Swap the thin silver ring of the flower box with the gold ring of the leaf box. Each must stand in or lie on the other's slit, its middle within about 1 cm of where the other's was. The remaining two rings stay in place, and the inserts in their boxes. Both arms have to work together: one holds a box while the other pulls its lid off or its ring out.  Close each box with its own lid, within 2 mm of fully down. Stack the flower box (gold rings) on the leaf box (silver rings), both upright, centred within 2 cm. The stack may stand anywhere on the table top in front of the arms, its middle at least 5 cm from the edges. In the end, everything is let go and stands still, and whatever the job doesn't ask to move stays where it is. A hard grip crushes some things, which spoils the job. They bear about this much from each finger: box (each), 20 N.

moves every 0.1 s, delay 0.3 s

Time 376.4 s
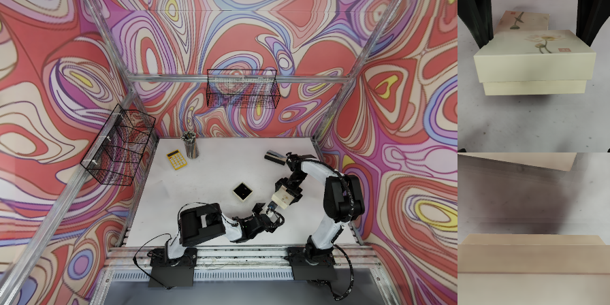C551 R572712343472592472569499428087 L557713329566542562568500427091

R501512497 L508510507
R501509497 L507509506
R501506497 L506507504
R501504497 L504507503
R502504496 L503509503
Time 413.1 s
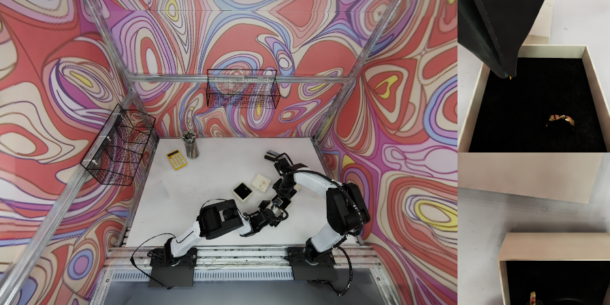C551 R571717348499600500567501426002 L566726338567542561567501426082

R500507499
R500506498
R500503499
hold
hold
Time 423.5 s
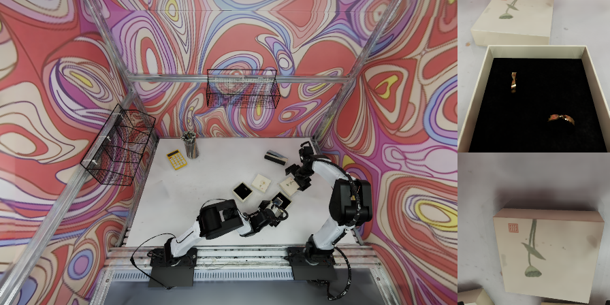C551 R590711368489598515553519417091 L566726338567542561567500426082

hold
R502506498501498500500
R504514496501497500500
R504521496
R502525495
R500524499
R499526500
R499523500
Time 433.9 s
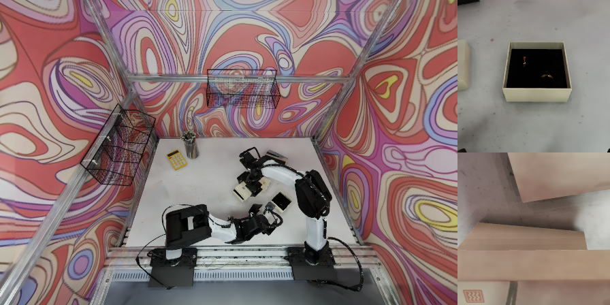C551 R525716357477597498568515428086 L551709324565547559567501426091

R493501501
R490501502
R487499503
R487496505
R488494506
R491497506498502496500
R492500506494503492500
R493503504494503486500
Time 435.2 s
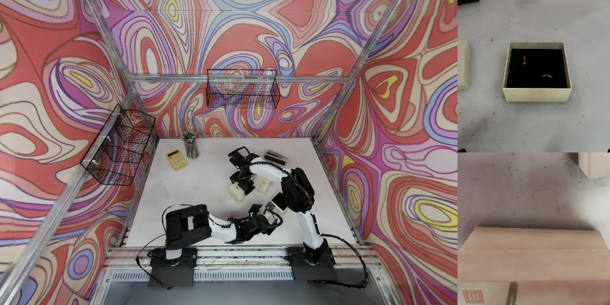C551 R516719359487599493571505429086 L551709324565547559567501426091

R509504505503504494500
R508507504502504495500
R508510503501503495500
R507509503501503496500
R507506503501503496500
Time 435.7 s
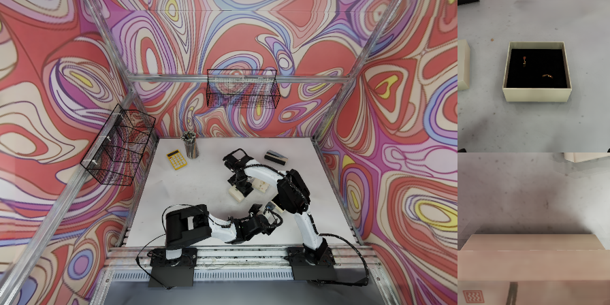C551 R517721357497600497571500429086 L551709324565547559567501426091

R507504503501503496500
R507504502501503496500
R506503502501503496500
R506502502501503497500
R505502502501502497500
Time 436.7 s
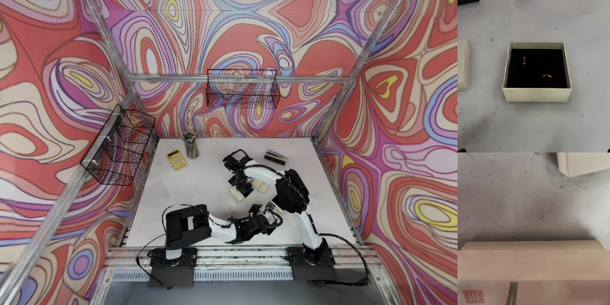C551 R518723358499600498569499428086 L551709324565547559567501426091

R502501500
R502501499
R502501500
R502501500
R502500500500500499514
R502499499500500499506
R501498499
R497495500
R496490500
R495486500
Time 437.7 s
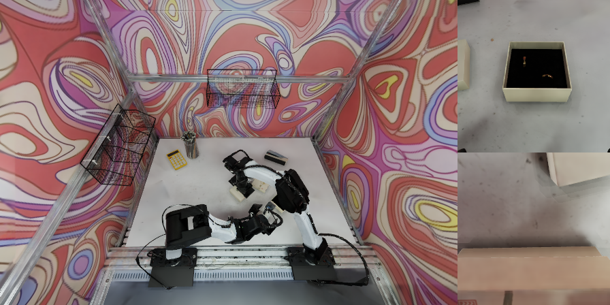C551 R519723358502600498568498427091 L551709324565547559567501426091

R494479501
R492472503500499503500
R492469503500499503500
R493468501500499503500
R500469502500498504500
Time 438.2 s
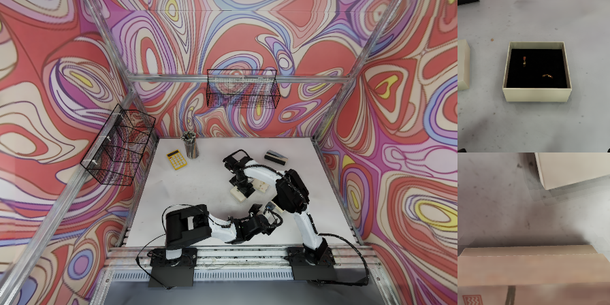C551 R520722358503600498568496427091 L551709324565547559567501426091

R506469504500497505500
R518473509503494507500
R527474516505491510500
R529475518507490512500
R525477523509488514500
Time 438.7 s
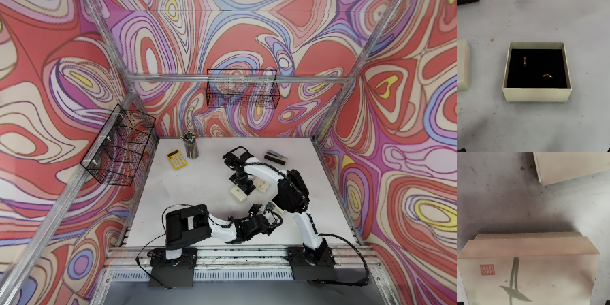C551 R521716359505600497568494427091 L551709324565547559567501426091

R522481524510486515500
R519483523510485515500
R508482520509487514500
R503480519509488514500
R500480518509488514500
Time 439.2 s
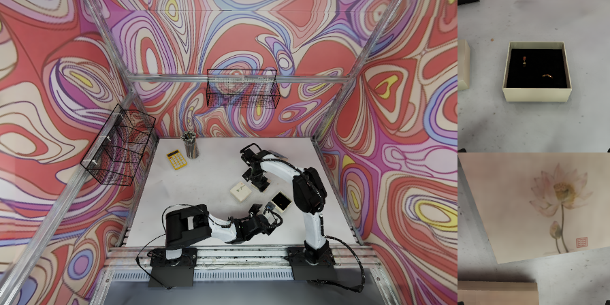C551 R539715363501600499573499431091 L551709324565547559567501426091

R501481515508489513500
R501480515508490512500
R499480514508492511500
R495479512507492511500
R494479512507492511500
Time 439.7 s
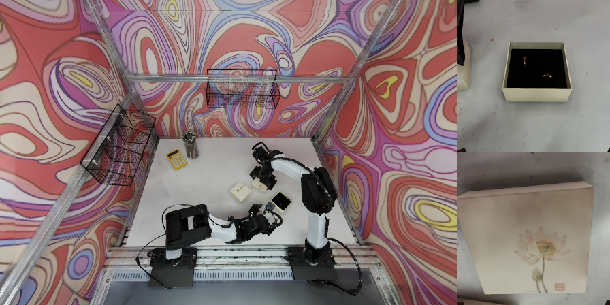C551 R547716367495600503578506437091 L551709324565547559567501426091

R494479512507493510500
R495480511507493510500
R495480511507494510500
R492480510507494510500
R490479509507495509500
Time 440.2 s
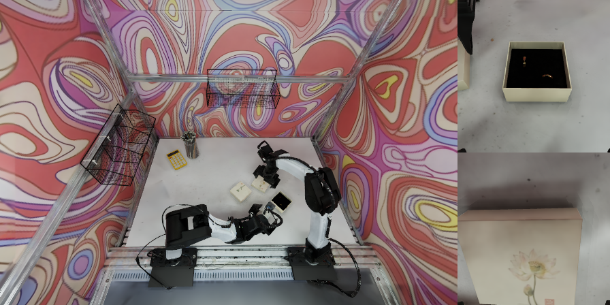C551 R551716369491600504580509441091 L551709324565547559567501426091

R487479508506495509500
R487479508506495509500
R487479508506496508500
R487479509506496508500
R489481508506497507500
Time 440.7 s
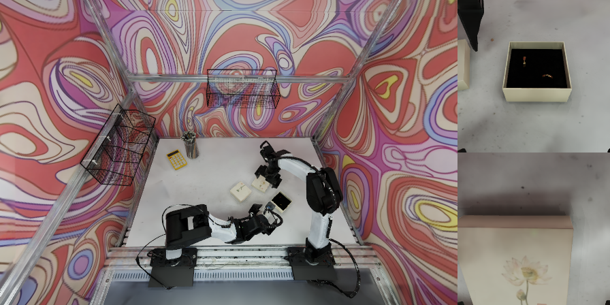C551 R553716369490599504581510442091 L551709324565547559567501426091

R492486507505498505500
R494491506503499503500
R497496505
R499499503
R500502500
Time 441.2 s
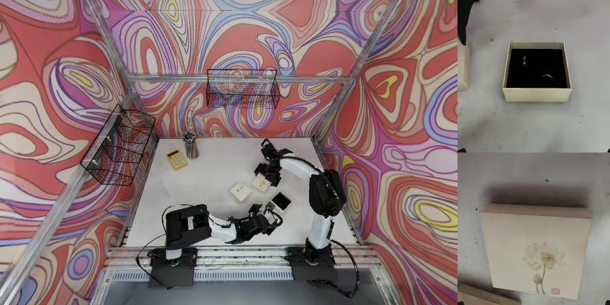C551 R550711370484598508582518445091 L551709324565547559567501426091

R501503499
R501503499
R501503499
R501503499
R501503499
R501503499
R500503499
R500503499
R500503499
R500503499
R500503499
R500503499
R501502499
R501502499
hold
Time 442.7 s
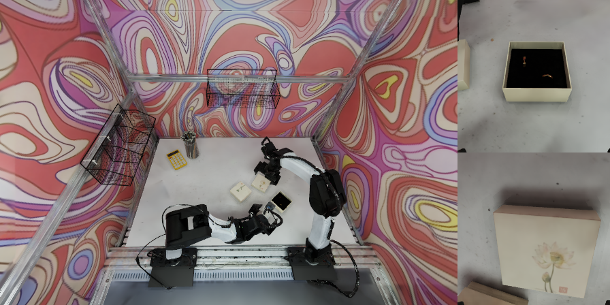C551 R550710372483598510582520446091 L551709324565547559567501426091

hold
R502509500
R503517501
R503524501
R503526501
R501524502
R500521503
R500515504
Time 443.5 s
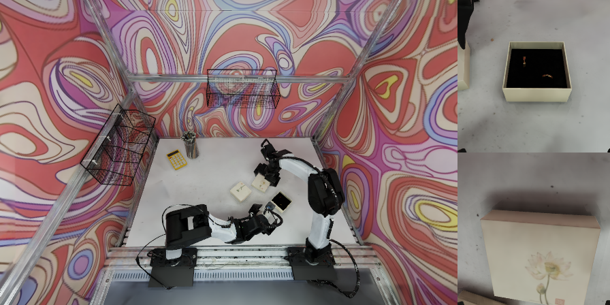C551 R550715371484598508582518445091 L551709324565547559567501426091

R500511503
R498506504
R496504504
R495504504
R495503505
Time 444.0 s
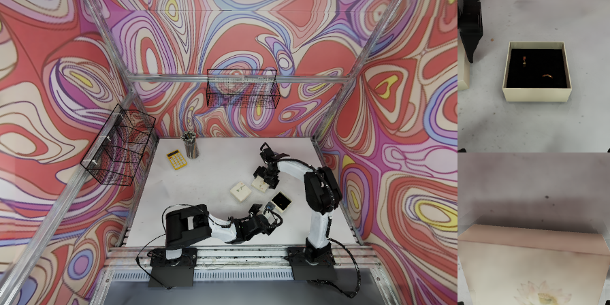C551 R550721371484598509581518445091 L551709324565547559567501426091

R495501507500500499500
R495500507500500498500
R496502504497500494500
R497505500495500490500
R499505499495500490500
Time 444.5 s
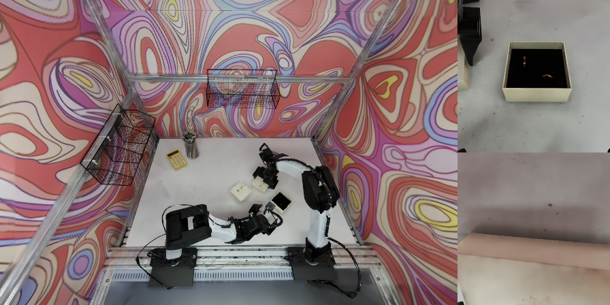C551 R550723373484598508582518445091 L551709324565547559567501426091

R503506497494501489500
R506506496493501487500
R506505497495501489500
R505503495496500491500
R506500494498500494500
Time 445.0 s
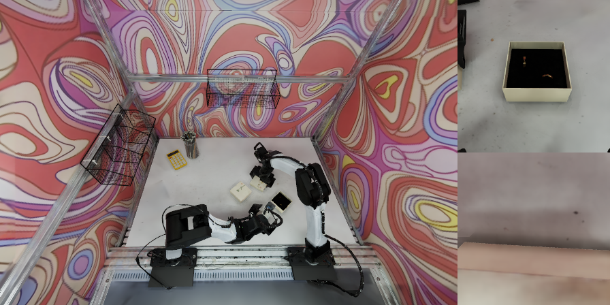C551 R547725374491600502583509445091 L551709324565547559567501426091

R505498497499500496500
R503498499500500497500
R503498499500500497500
R502499500
hold
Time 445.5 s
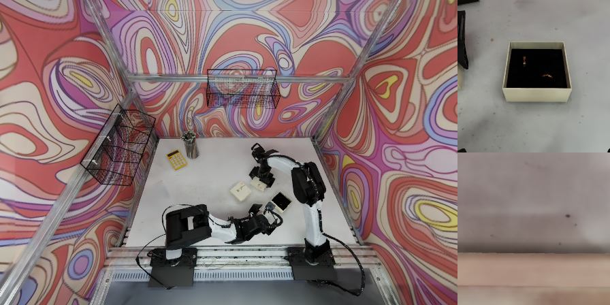C551 R548727374497600498583501444091 L551709324565547559567501426091

hold
hold
hold
hold
hold
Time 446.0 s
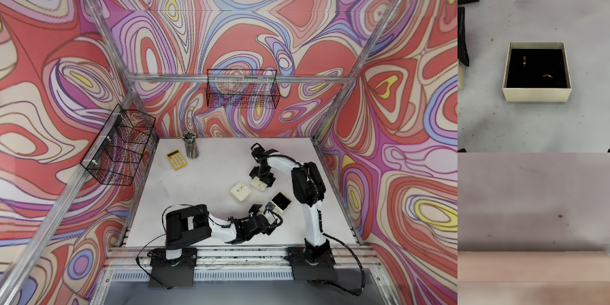C551 R549726374500600498583499444091 L551709324565547559567501426091

hold
hold
R500500500500500500495
R500500500500500500495
R500499500500500500495
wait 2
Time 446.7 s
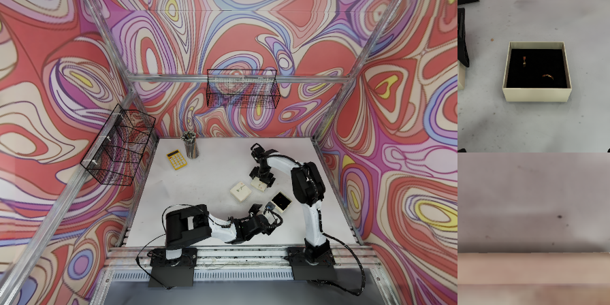C551 R549726374500600498583499444088 L551709324565547559567501426091

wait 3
R500493500
R499486500
R501470499
R502456497501501501500
R513457486500503503500
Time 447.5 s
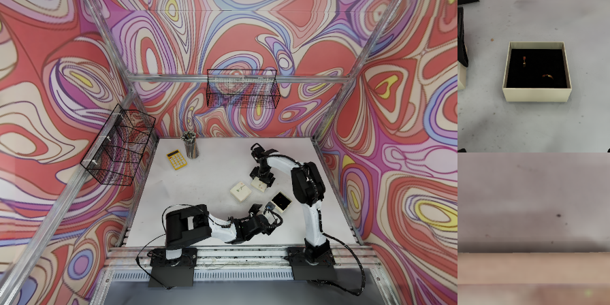C551 R549726374500600498583499444087 L551709324565547559567501426091

R523460475501505506500
R524468473501506507500
R527478471500507508500
R526487472501507510500
R527492468500507511500
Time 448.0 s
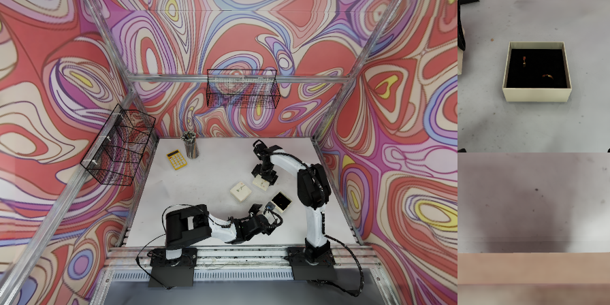C551 R552715370499600497582499443087 L551709324565547559567501426091

R527490470502507512500
R524488475504506513500
R522489476504505512500
R513491483504502510500
R510493486504501509500
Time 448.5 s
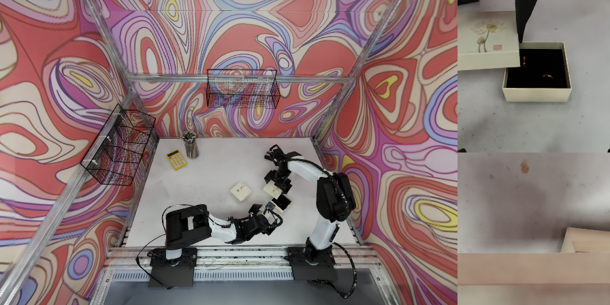C551 R565712356491599494575503433087 L551709324565547559567501426091

R508494487504501509500
R509495486503501508500
R509494488503501507500
R506494490504500507500
R504495491503499506500
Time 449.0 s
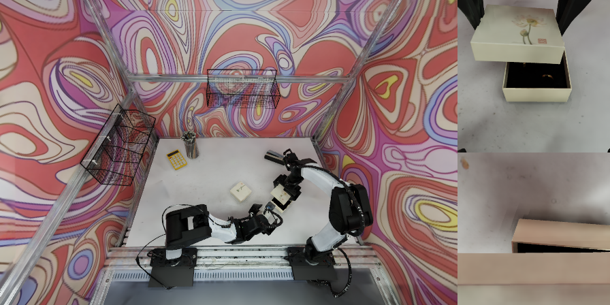C551 R573710349484599496569509428087 L551709324565547559567501426091

R504495492503499506500
R503495493503499506500
R504496491503499505500
R503496491503499505500
R501496493503499505500
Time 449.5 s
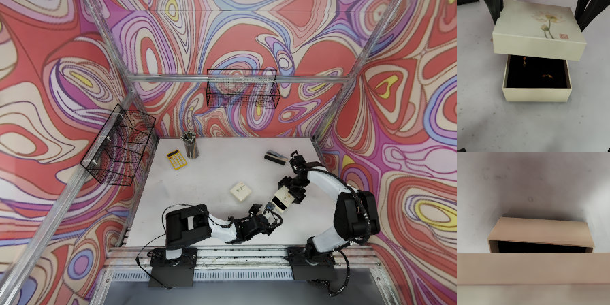C551 R576710346480598498567512426087 L551709324565547559567501426091

R499496495503499504500
R498497496502498504500
R497497497502498504500
R497497497502498504500
R498497497502498503500
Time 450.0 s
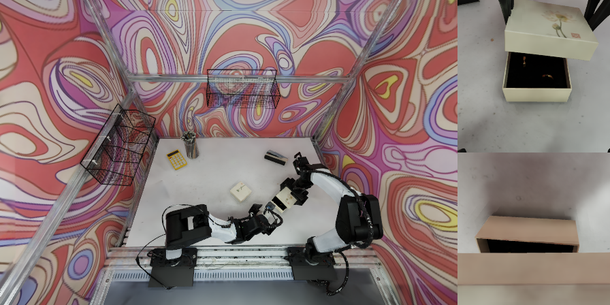C551 R578709344478598498566513426087 L551709324565547559567501426091

R498497498502499503500
R499498499
hold
hold
hold
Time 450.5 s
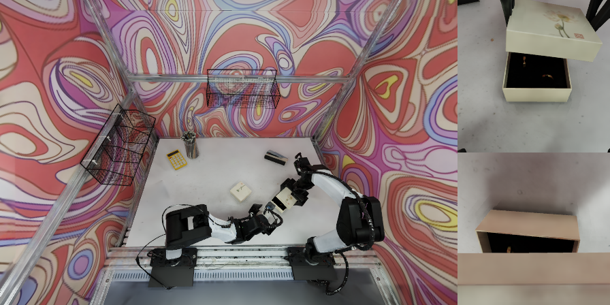C551 R577709343476597499566516427087 L551709324565547559567501426091

hold
hold
hold
hold
R499506499
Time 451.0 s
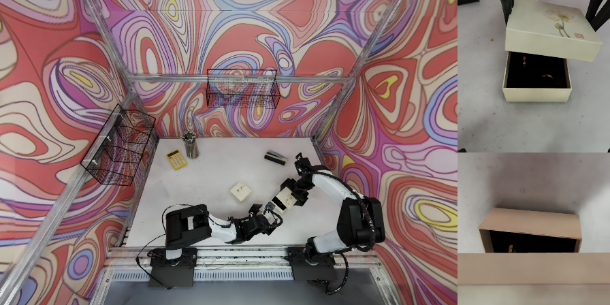C551 R577708343475597500566517427087 L551709324565547559567501426091

R498511499499500500500
R497514499
R498513501
R498513502
R498513501
R498514501
R499514500
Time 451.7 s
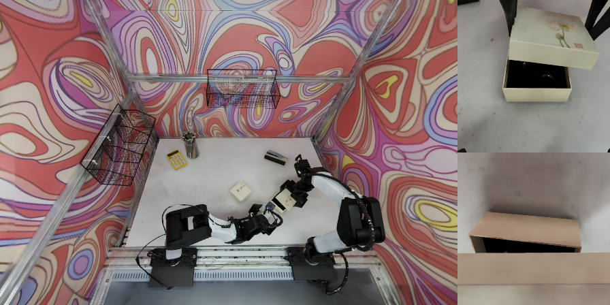C551 R577711343475597500566517427087 L551709324565547559567501426091

R499512501
R499509501
R498506501
R498505500
R499505499
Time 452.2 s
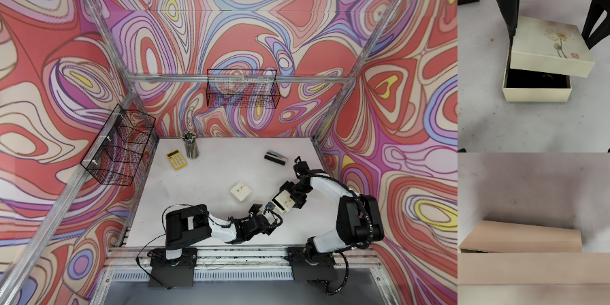C551 R577715343475597501566518427087 L551709324565547559567501426091

R499504499
R499502499
hold
hold
hold
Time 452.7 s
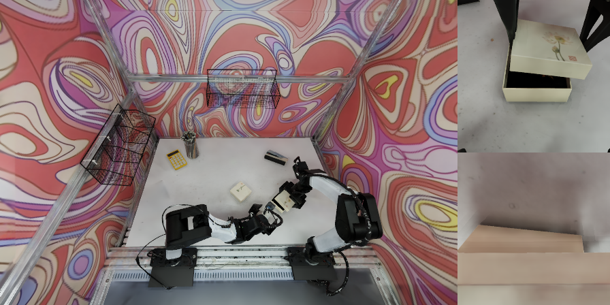C551 R577716343475597499566517427087 L551709324565547559567501426091

R496500501
R493501502
R490501502
R490500503
R492499504
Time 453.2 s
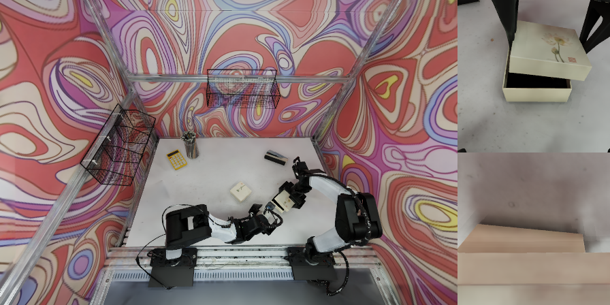C551 R576716343475597499566516427087 L551709324565547559567501426091

R493499504
R495501504497501496500
R496503505494500491500
R497504505495501485500
R500505504497501481500
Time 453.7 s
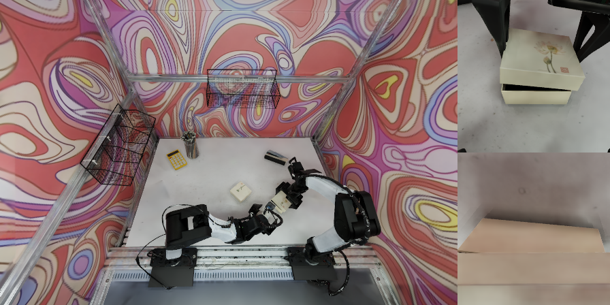C551 R573717342475597498566515427087 L551709324565547559567501426091

R504504501502503481500
R507504502506503482500
R509503503506504487500
R510505503505503491500
R509507503503503494500
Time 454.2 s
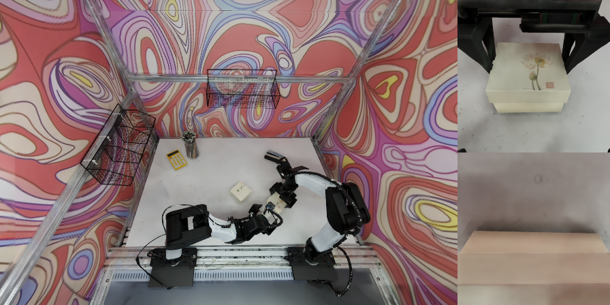C551 R568720343489599493569502428087 L551709324565547559567501426091

R508507503503502495500
R507508503502501496500
R507507502502500496500
R507505502501500496500
R507503502501500496500
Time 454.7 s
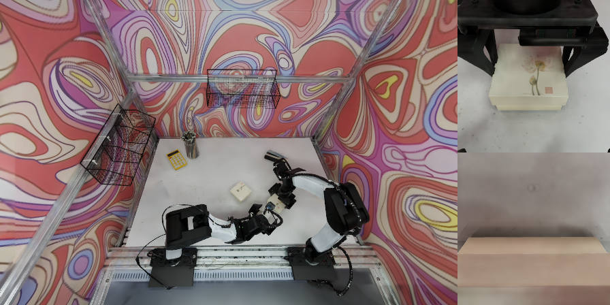C551 R569722343495600496568500426086 L551709324565547559567501426091

R507502502501500496500
R507502501501500496500
R507502502501500496500
R506502501501500497500
R505502501
R505502500
